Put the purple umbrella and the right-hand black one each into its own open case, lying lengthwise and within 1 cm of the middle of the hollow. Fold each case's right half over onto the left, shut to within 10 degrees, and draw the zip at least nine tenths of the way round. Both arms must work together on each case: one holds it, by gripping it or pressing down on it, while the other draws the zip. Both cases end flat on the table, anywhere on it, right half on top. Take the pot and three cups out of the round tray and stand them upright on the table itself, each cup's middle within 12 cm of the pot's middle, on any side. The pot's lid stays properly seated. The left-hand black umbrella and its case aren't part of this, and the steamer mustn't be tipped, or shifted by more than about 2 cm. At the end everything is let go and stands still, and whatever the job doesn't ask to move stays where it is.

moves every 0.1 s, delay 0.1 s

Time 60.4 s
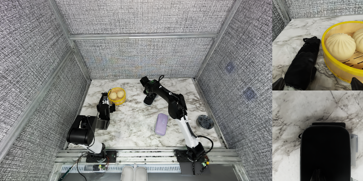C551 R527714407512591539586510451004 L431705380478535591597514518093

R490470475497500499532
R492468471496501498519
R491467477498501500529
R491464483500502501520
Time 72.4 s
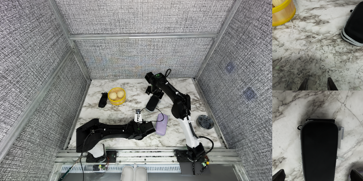C551 R534703392506599512587500451092 L498701342494560580600502506027

R501502501
hold
hold
hold
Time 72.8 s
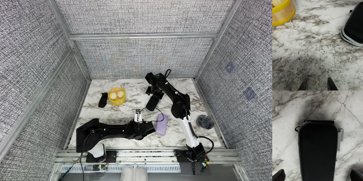C551 R534703392506599511588500452092 L498701342494560580600502506027

R502508505499500501500
R504517510
R506525514498500501500
R507528516498500502500
R504527513498499503500
R500524511498499504500
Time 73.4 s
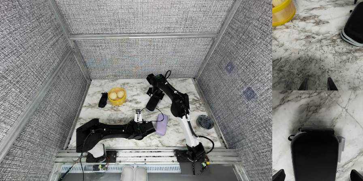C551 R537712395506600506587498451092 L498701342494560580600502506027

R497515507499499503500
R497516504498499503500
R496515504498499503500
R497513505498500504500
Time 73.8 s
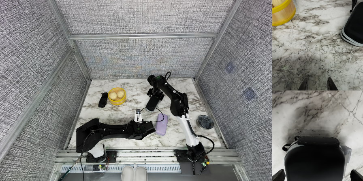C551 R537717396504600503588498452092 L498701342494560580600502506027

R498510504
R498509504
R498508503500500502500
R498510503499500502500
